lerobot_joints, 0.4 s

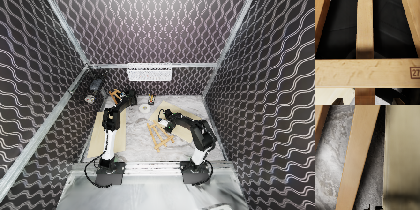R joints 29 101 63 -44 -4 -28, 289 -130 48, 9 14 -99, 84 -55 0, 5. L joints -12 137 113 -39 -36 -49, 567 282 85, 49 50 -71, 71 -70 0, 50. Camera -128 -37 911, 63 0 -78, -1 -100 0
{"right_j1.pos": 29.3, "right_j2.pos": 100.8, "right_j3.pos": 63.1, "right_j4.pos": -44.1, "right_j5.pos": -3.8, "right_j6.pos": -27.5, "right_grip.pos": 6, "left_j1.pos": -12.3, "left_j2.pos": 136.6, "left_j3.pos": 113.2, "left_j4.pos": -39.0, "left_j5.pos": -35.9, "left_j6.pos": -49.0, "left_grip.pos": 53}

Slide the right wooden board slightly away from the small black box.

{"right_j1.pos": 29.4, "right_j2.pos": 103.9, "right_j3.pos": 60.3, "right_j4.pos": -37.5, "right_j5.pos": -3.6, "right_j6.pos": -27.3, "right_grip.pos": 5, "left_j1.pos": -17.5, "left_j2.pos": 126.8, "left_j3.pos": 104.6, "left_j4.pos": -38.7, "left_j5.pos": -25.8, "left_j6.pos": -33.8, "left_grip.pos": 64}
